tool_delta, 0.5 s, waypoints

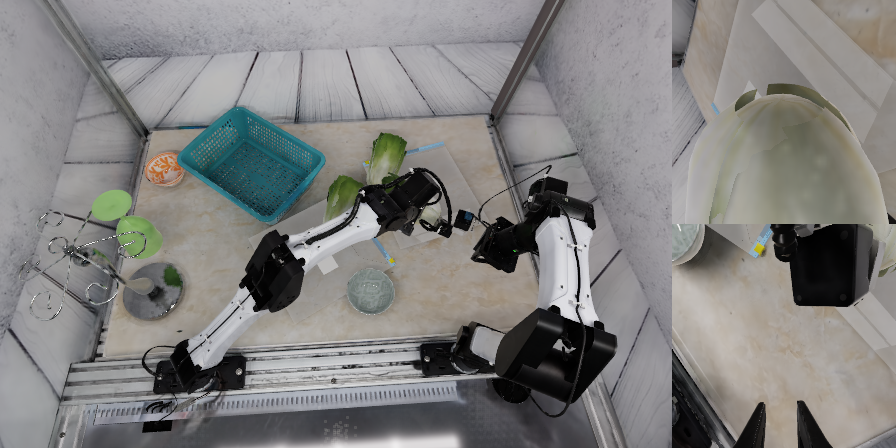R 319 747 316, -30 94 14, 44 0 90, 23. L 202 803 469, 41 75 52, -40 66 -64, 69. Camera 912, 0 89 46, 100 0 0

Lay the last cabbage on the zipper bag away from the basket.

R500500500500500500501 L503530539494500504481
